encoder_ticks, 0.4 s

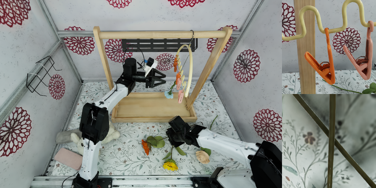R joints 39 82 41 -27 -1 105, 236 -110 45, 32 26 -91, -85 -36 -40, 30. L joints -23 126 111 16 73 -2, 435 -63 330, -13 -99 0, -99 13 2, 42. Camera -59 59 798, 64 -1 -77, -1 -100 0
2494,2983,2519,1741,2034,3245,30,1785,3485,3310,2226,2884,2022,42

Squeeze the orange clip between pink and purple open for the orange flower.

2499,3020,2504,1807,2042,3247,30,1785,3485,3310,2226,2884,2022,43
